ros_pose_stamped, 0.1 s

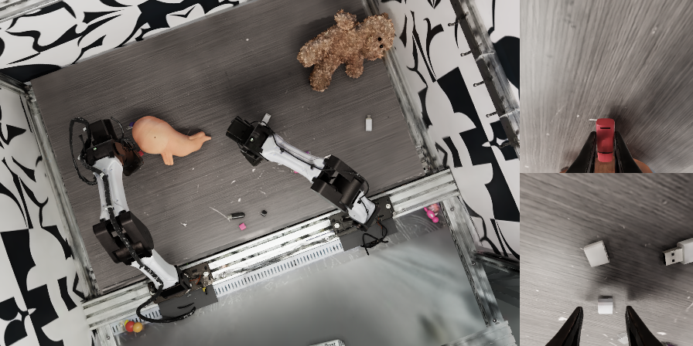R 305 -71 26, 1 1 -100, 35 -94 0, 41. L 419 309 29, 2 -6 -100, 94 35 0, 17. Camera 172 -28 1389, 5 -1 -100, -34 -94 0
right_pose: {position: {x: 0.3051, y: -0.0707, z: 0.0260}, orientation: {x: -0.984, y: -0.180, z: -0.004, w: 0.003}}
right_gripper: {position: 0.0411}
left_pose: {position: {x: 0.4189, y: 0.3086, z: 0.0288}, orientation: {x: 0.571, y: 0.820, z: -0.019, w: 0.025}}
left_gripper: {position: 0.0166}

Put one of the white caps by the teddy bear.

right_pose: {position: {x: 0.2851, y: -0.0860, z: 0.0160}, orientation: {x: -0.982, y: -0.184, z: 0.045, w: -0.019}}
right_gripper: {position: 0.0414}
left_pose: {position: {x: 0.4166, y: 0.3083, z: 0.0170}, orientation: {x: 0.569, y: 0.822, z: -0.023, w: 0.020}}
left_gripper: {position: 0.0101}
